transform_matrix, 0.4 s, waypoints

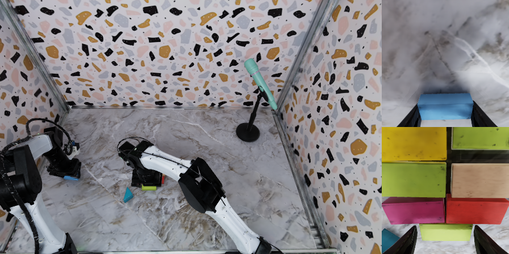R 286 81 23, 0 0 -100, 0 -100 0, 71. L 334 414 18, -1 0 -100, -8 -100 0, 57. Camera -129 -63 897, 64 -3 -77, -2 -100 3
right matrix: 1.000 -0.005 0.005 0.286 -0.005 -1.000 0.004 0.081 0.005 -0.004 -1.000 0.023; gripper: 0.071
left matrix: 0.997 -0.083 -0.006 0.334 -0.083 -0.997 0.002 0.414 -0.006 -0.001 -1.000 0.018; gripper: 0.057

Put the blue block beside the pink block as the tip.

right matrix: 1.000 -0.010 0.005 0.286 -0.010 -1.000 0.005 0.068 0.005 -0.005 -1.000 0.092; gripper: 0.070
left matrix: 0.995 -0.098 0.003 0.332 -0.098 -0.995 0.002 0.400 0.003 -0.003 -1.000 0.069; gripper: 0.050
